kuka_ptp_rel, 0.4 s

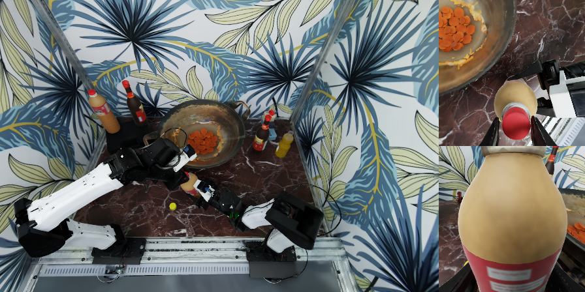R joints 56 86 16 63 -1 -9, 208 19 149, 52 84 -12, 85 -51 14, 66. L joints -52 75 81 -63 0 -4, 200 48 261, 32 -44 -84, -75 -66 6, 34. Camera -128 -67 902, 59 -2 -81, 2 -100 4

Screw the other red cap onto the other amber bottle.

R: PTP_REL {A1 0.02, A2 -0.10, A3 -0.04, A4 -0.10, A5 -0.12, A6 0.22}
R: GRIP(25.8)
L: PTP_REL {A1 0.10, A2 -0.15, A3 -0.68, A4 0.55, A5 -0.05, A6 0.05}
L: GRIP(28.7)
